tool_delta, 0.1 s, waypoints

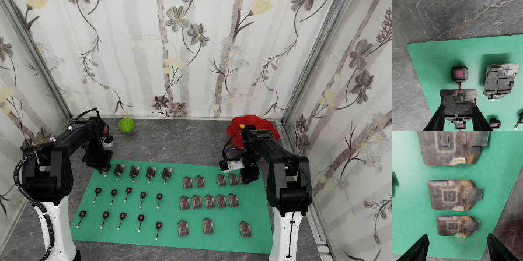R 240 837 504, 1 100 -1, -6 1 100, 70. L -362 828 517, 1 100 -2, 99 -1 -13, 33. Camera 874, 3 74 67, 100 -4 0

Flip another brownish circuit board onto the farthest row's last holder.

R501499507500501502499 L513500501499501500489
